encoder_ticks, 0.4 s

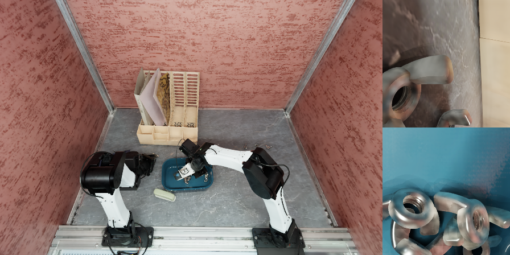R joints 51 121 87 -41 0 -71, 289 41 24, 16 17 -97, 84 50 23, 7. L joints 1 106 21 51 22 -76, 367 247 17, 78 -37 -51, 47 -21 86, 17. Camera -135 51 896, 63 0 -78, 1 -100 0
2623,3429,3032,1581,2052,1241,7,2063,3251,2287,2631,2302,1183,17

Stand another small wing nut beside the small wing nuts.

2617,3373,3104,1390,2051,1271,3,2096,3136,2236,2510,2331,1205,15
